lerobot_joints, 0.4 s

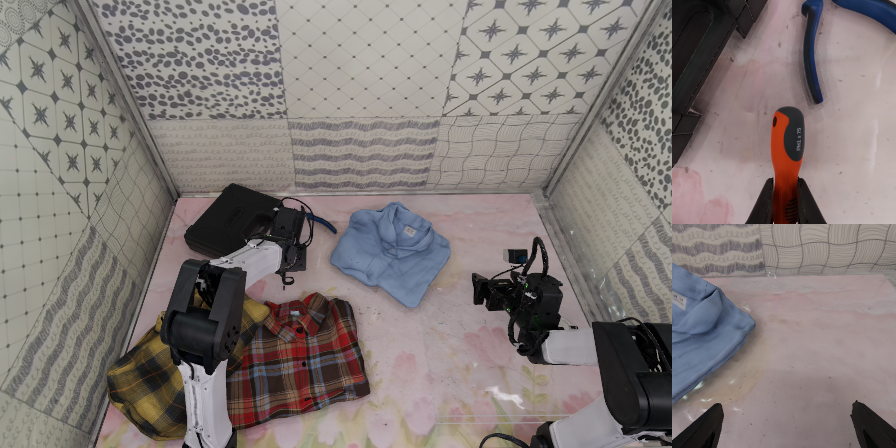R joints -1 90 23 42 -7 1, 386 -298 85, 90 9 -43, 6 -100 -6, 94. L joints -16 115 77 -21 -14 -13, 468 210 52, 52 9 -85, 3 -100 -8, 18. Camera -112 77 893, 64 0 -77, -1 -100 -1
{"right_j1.pos": -1.5, "right_j2.pos": 89.8, "right_j3.pos": 22.8, "right_j4.pos": 42.1, "right_j5.pos": -7.0, "right_j6.pos": 0.5, "right_grip.pos": 100, "left_j1.pos": -16.3, "left_j2.pos": 115.1, "left_j3.pos": 76.6, "left_j4.pos": -21.5, "left_j5.pos": -14.2, "left_j6.pos": -12.7, "left_grip.pos": 19}

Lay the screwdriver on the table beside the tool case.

{"right_j1.pos": -1.5, "right_j2.pos": 89.8, "right_j3.pos": 22.8, "right_j4.pos": 42.1, "right_j5.pos": -7.0, "right_j6.pos": 0.5, "right_grip.pos": 100, "left_j1.pos": -16.3, "left_j2.pos": 116.2, "left_j3.pos": 75.5, "left_j4.pos": -20.2, "left_j5.pos": -15.4, "left_j6.pos": -13.2, "left_grip.pos": 0}
